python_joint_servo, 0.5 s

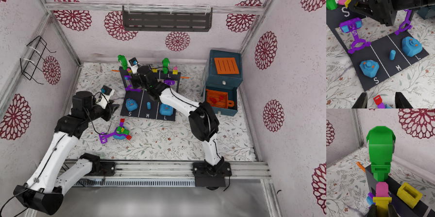R joints 44 118 98 1 4 3, 450 122 254, 72 61 -34, 64 -77 -1, 14. L joints -14 50 51 -39 16 12, 257 190 258, 67 -47 -58, -57 -82 -1, 37. Camera -150 -33 972, 48 -1 -88, 0 -100 2
right.servo_j([0.766, 2.065, 1.703, 0.010, 0.065, 0.054])
right.gripper.move(0.014)
left.servo_j([-0.253, 0.877, 0.895, -0.683, 0.287, 0.208])
left.gripper.move(0.037)

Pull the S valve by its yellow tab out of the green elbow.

right.servo_j([0.773, 2.036, 1.688, 0.011, 0.072, 0.053])
right.gripper.move(0.000)
left.gripper.move(0.036)
